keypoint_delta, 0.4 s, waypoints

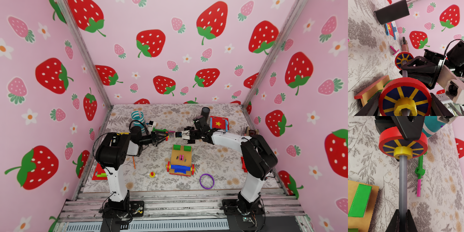R 54 757 507, -69 64 34, -3 -50 87, 10. L -43 747 498, 96 7 27, 15 -95 -28, 59. Camera 863, 1 74 67, 100 -1 0

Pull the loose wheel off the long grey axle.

R502501501503498510504507494 L489502494491534523502454506
